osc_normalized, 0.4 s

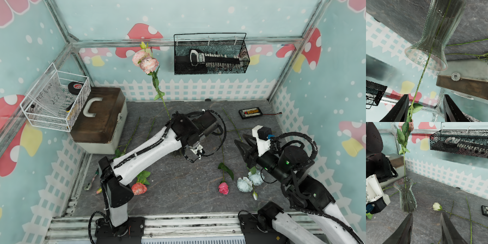R 215 -171 342, 83 54 -18, 54 -84 0, 37. L 302 52 286, 69 21 -69, -57 75 -34, 43. Camera -126 52 889, 61 -2 -79, -2 -100 1

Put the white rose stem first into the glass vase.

[0.032, 0.019, -0.051, -0.101, 0.037, 0.054, 0.23, -0.106, 0.103, 0.081, -0.585, 0.018, 0.219, 0.08]
